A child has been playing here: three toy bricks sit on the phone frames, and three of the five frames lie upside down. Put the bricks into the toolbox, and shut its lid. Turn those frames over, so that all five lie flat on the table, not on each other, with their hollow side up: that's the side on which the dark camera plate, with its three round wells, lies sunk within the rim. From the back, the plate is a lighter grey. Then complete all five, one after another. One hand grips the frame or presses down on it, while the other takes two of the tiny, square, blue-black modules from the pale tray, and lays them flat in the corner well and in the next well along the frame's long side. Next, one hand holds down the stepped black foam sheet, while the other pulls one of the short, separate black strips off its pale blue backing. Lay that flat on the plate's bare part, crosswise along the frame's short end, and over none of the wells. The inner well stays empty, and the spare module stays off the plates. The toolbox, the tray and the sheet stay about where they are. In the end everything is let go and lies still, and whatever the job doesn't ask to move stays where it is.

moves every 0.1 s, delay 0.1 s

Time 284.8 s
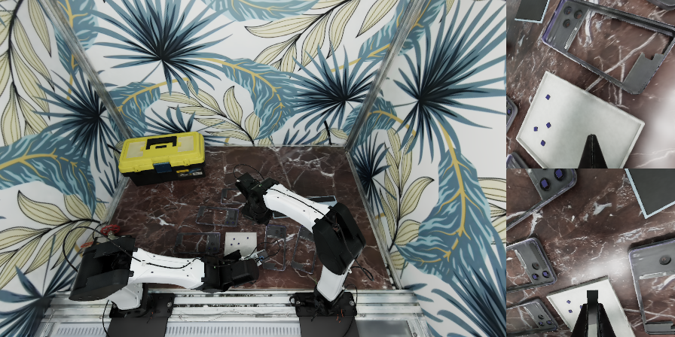C551 R497701348489599513591515462008 L493712315537577551542535416000

R426507475498471495500 L508477513505494490500
R427509474498470494500 L508479512504495491500
R441516477497473493500 L508481510504496492500
R454524479496477491500 L506486506503497494500
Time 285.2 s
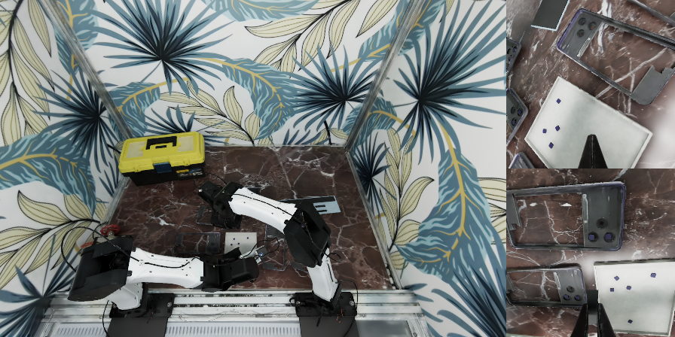C551 R469700342485598510598516490008 L494709318539573556547536420000

R481537484493485488500 L505491503501499497500
R498546488492491486500 L504495501
R508542490493495487500 L504497500
R508533491494497490500 L502498499
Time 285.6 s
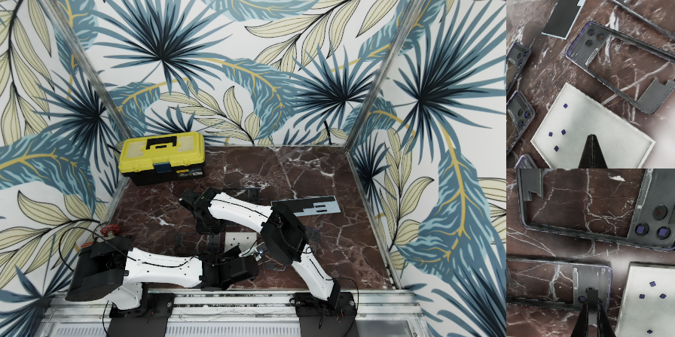C551 R460708339492600504600508504008 L495706319540571558550536421000

R505520494496497493500
R503514495497497495500
R502514495497497495500
R502514495497498496500
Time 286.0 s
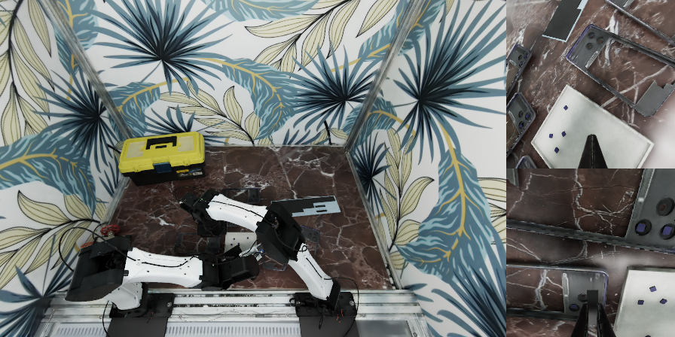C551 R461711338495600502600505505008 L495705319541571558550536421000

R502514495497498496500
R502514495497498496500
R502512495498498496500
R501507496498498498500
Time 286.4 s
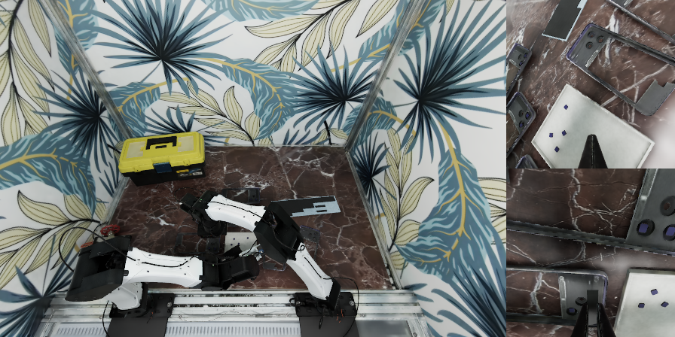C551 R462714338498600501600502505008 L495706319540571558550536421000

R500501497
R499498499
R499498499
R499498499
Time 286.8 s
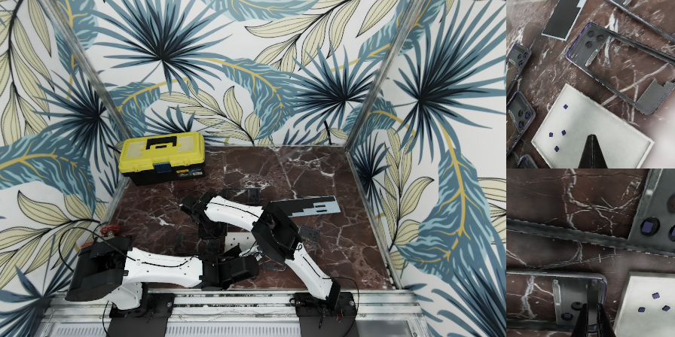C551 R462715337499600500600501507008 L495706319540571558550536421000

R499498499
R499498499
hold
hold
hold
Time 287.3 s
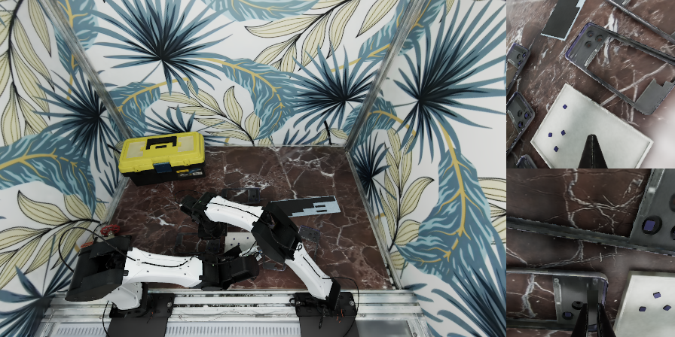C551 R462715337499600499600501507008 L495706319540571557550535421000

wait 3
R500501500
R499504499
R499505499
R499507500
R500508500
R501509500
R501509500
R501507500
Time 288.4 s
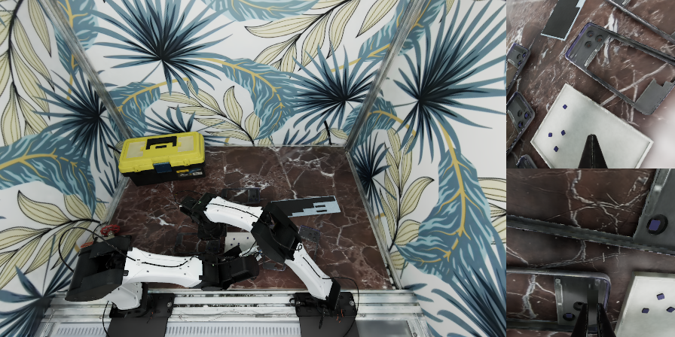C551 R462716337499600499600501507008 L495706319540571557550535421000

R501506500
R501506500
R502506500
R501505500
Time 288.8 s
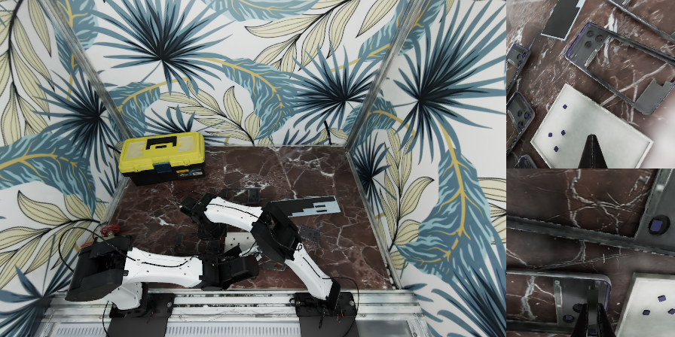C551 R462717337499600499600502507008 L495706319540571557550535421000

R500503501
R500502501
hold
hold
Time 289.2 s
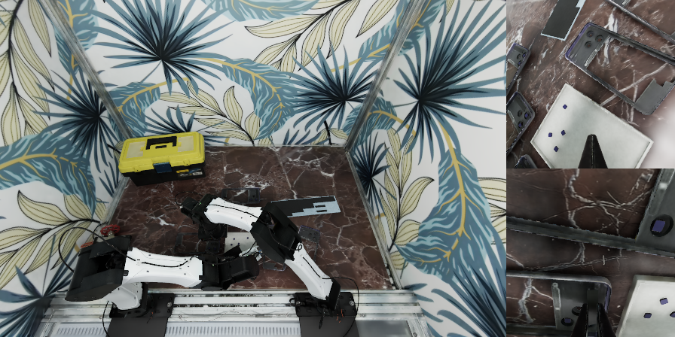C551 R462717337498600500600502507008 L495706319540571557550535421000

hold
hold
R502500500
R502499500
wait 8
R501499500500501499508
R500499500500501499508
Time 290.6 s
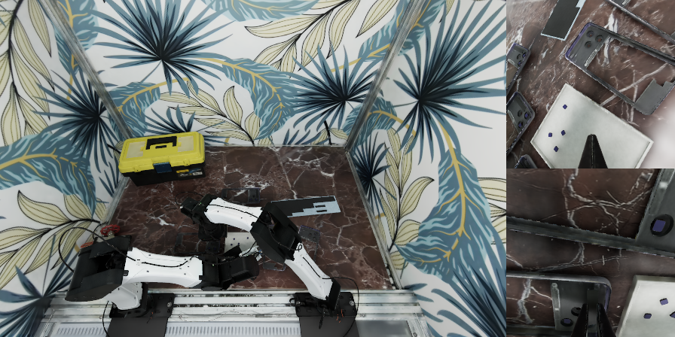C551 R462718337499600499600501507008 L495706319540571557550535421000

R500499501501501500506
R499499502
R498499502
R498499502
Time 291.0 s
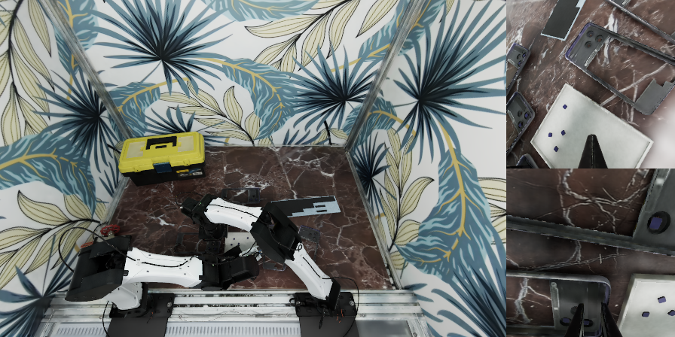C551 R462718336499600499600501507015 L495706319540571557550535421000

R496483503503500504500 L528492493501500494500
R494468504505500508500 L555485485501500489500
R493453505507500511500 L562491483501499489500
R492441506509500514500 L552507484501498493500
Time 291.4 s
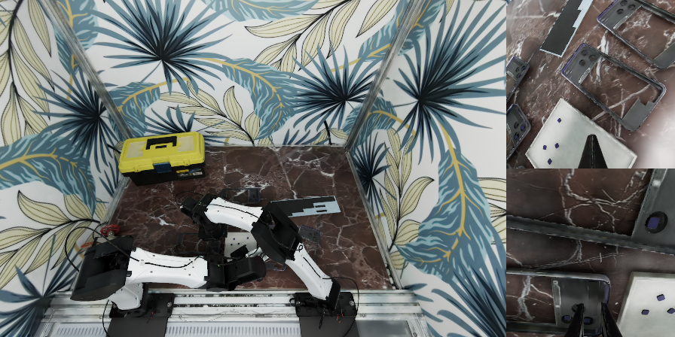C551 R462715337497600500600503506015 L506701316547568557551532420000

R511456500507499511500 L521529494500496503500
R532479494505498507500 L504541500500496508500
R543508490501498500507 L495538504500496509500
R539523492500497498507 L493531504501496508500
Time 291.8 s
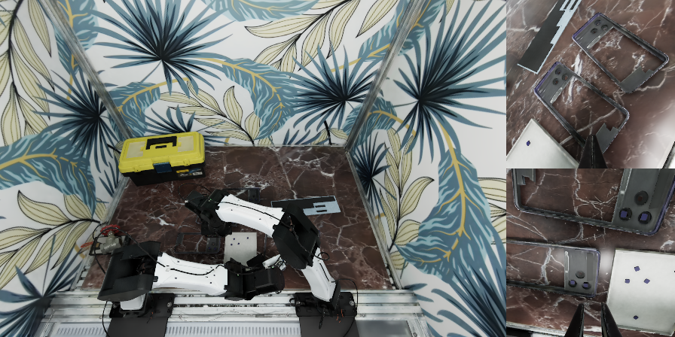C551 R468703334489599505599510507017 L516706311548568556550531419000

R520530499499497497500 L495522504501497505500
R509533501498497496500 L495517504501497504500
R499522503499497498500 L495516503501497504500
R499520502499498497500 L495517503501497504500
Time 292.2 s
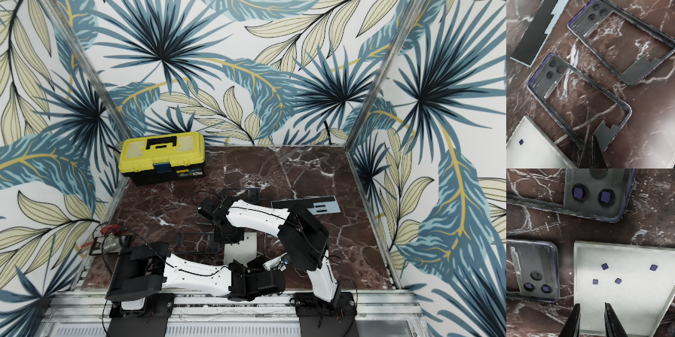C551 R476711332495600502600505507022 L515710311545569556550532419000

R500515501499498498500 L494518503501497505500
R500511501 L494519503501497505500
R501511502500498498500 L495516503501497504500
R501513501499498498500 L495515503501498504500
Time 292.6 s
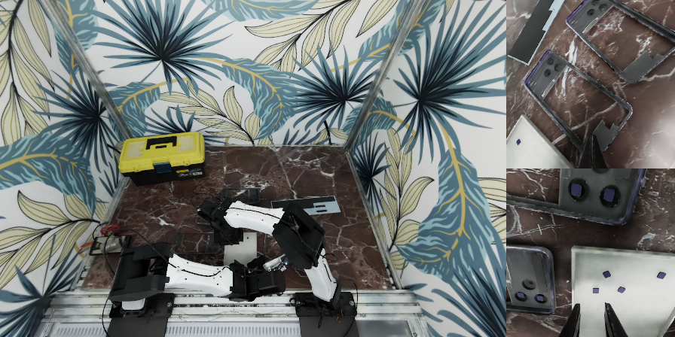C551 R476714332496600501600504507022 L515711311544570556550533420000

R502514500499498497500 L495513503501498504500
R502514501499498497500 L495513503501498504500
R502511501 L495513503501498504500
R501508501 L495513503501498504500
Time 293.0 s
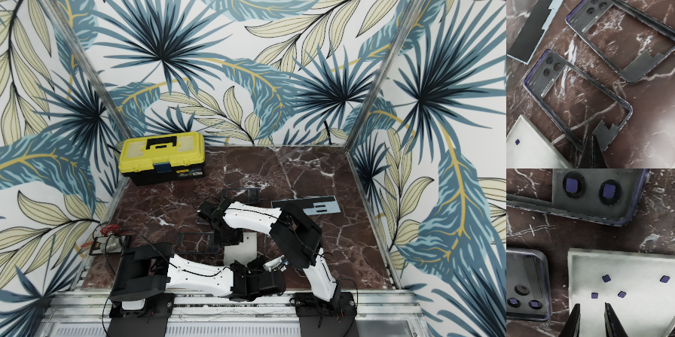C551 R476716332498600500600502507022 L515712311544570556549533420000

R501506502 L494511503501498503500
R501506502 L496506503
R501506502 L497502502
R501506502 L497502501
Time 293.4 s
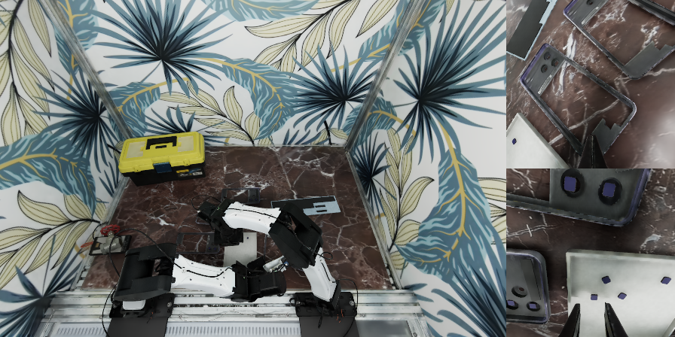C551 R477717332498600500600502508022 L514714312542571557550535420000

R501506502 L497502501
R501505501 L498503501
R500503501 L498503500
R501501500 L498503500
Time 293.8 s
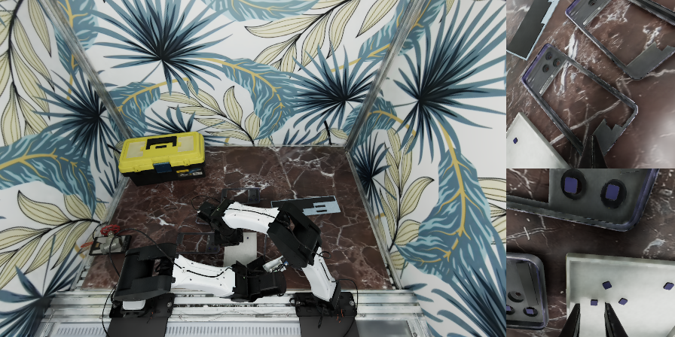C551 R476718332499600500600501509022 L514714312541571558550535421000

L498502500
L498502500
L498502500
L498502500
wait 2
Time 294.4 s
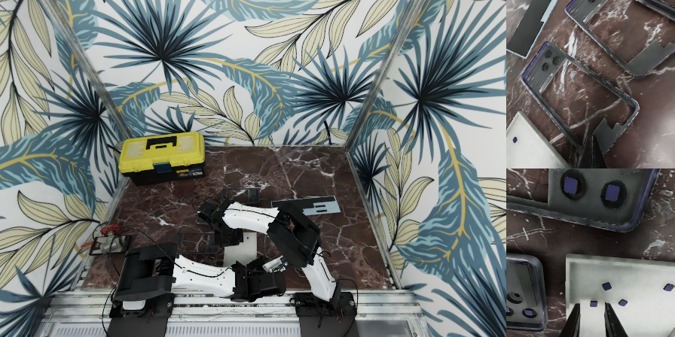C551 R477718332499600500600501509022 L513715312541571558550535421000

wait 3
R501504499499501499500 L500503500500500501500
R502508499499501498500 L498506500500500503500
R503511498498501497500 L498509499
R504513498498500497500 L498510499
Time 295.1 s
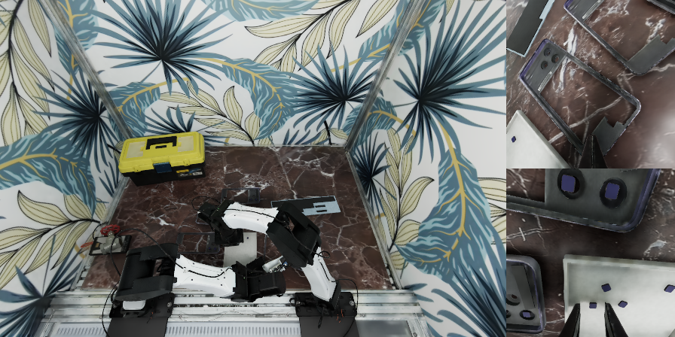C551 R477719332500600500600500509022 L513716312540571558550536421000

R503510498498500497500 L497510499
R503511498498500497500 L496509498
R503511498498501497500 L498506498
R503511498498501497500 L500504498
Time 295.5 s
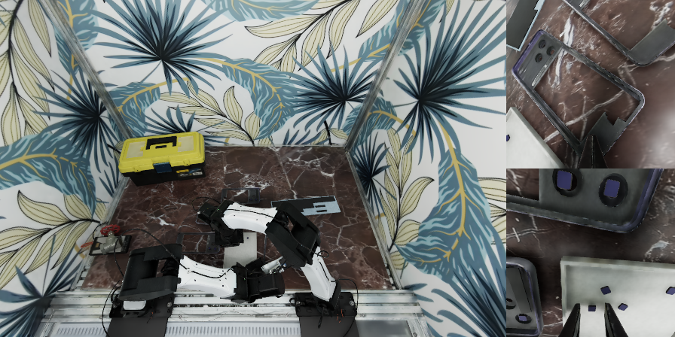C551 R477720332501600499600500509022 L512719312539572558549537421000

R503511498498501497485 L499504498
R503511498498500497485 L499504498
R505511498498500497493 L499504497
R507510497498500496500 L499504497
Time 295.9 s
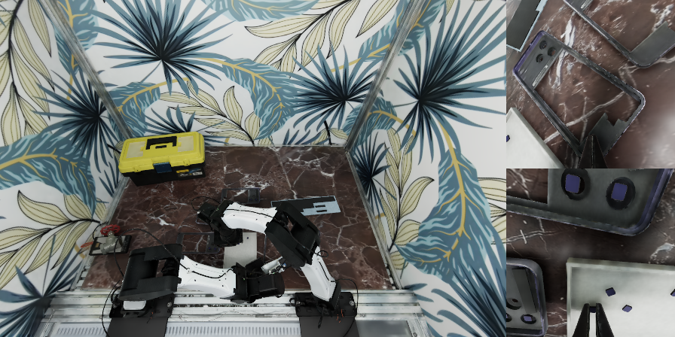C551 R476720332499600499600501509006 L512719312539571558550537421000

R507511497498500496500 L499504497
R507511497498500496500 L499504497
R504497499500501499500 L499504498
R502484500502501503500 L498504498
R499472502504500506500 L498503498
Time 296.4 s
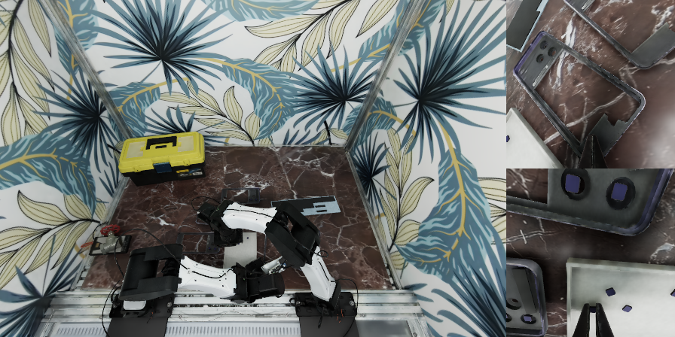C551 R476720332499600499600501509006 L512719313539571559550537422000

R497459504506500510500 L498503498
R496450507508501512500 L498503499
R498445509509501514500 L498503499
R525459515508504510500 L498503499
